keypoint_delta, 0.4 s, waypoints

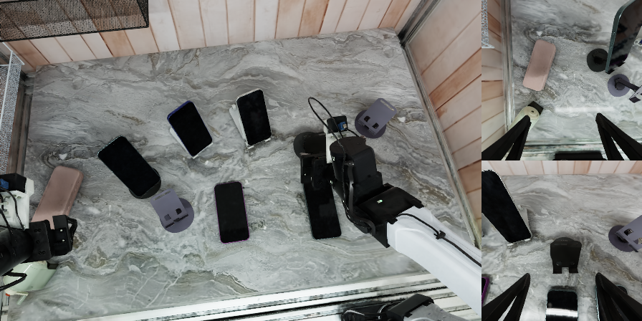R 185 668 246, -12 72 69, 99 2 15, 93. L -374 598 71, -6 91 41, 99 0 13, 93. Camera 771, -1 94 33, 100 1 0

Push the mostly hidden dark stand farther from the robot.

R491526555507516491517510483 L500500500505500501496500500
